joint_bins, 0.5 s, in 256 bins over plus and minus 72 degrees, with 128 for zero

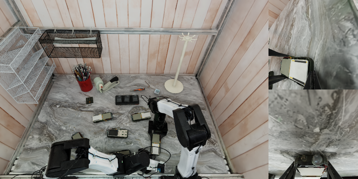R joints 19 107 65 -63 -7 25, 235 -203 19, -30 4 -95, -13 -99 0, 54. L joints -82 119 56 25 -17 37, 125 -179 19, 41 -70 -58, -78 6 -62, 0. Camera -120 -73 870, 64 -1 -77, -1 -100 0

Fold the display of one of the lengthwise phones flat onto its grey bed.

128 128 128 128 128 128 121 129 130 143 104 117 132 0
